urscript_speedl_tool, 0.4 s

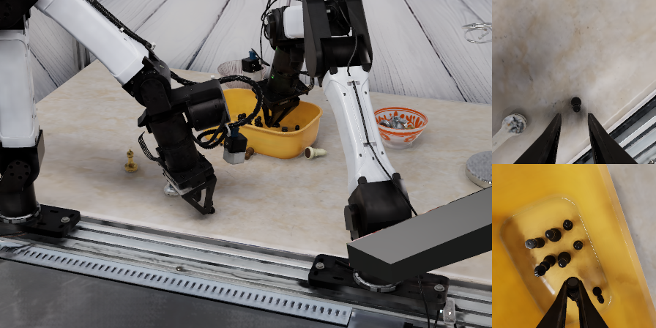R 55 689 1485, -18 95 27, 80 -2 61, 16. L -81 706 1182, 26 96 13, 46 0 -89, 36. Camera 731, 0 47 88, 100 0 0

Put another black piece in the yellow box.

speedl(in_tool([-0.014, -0.003, 0.013, 0.02, -0.02, 0.00]), a=5) # right
rq_move(255) # right
speedl(in_tool([0.025, 0.010, 0.006, -0.02, 0.05, 0.00]), a=5) # left
rq_move(156) # left
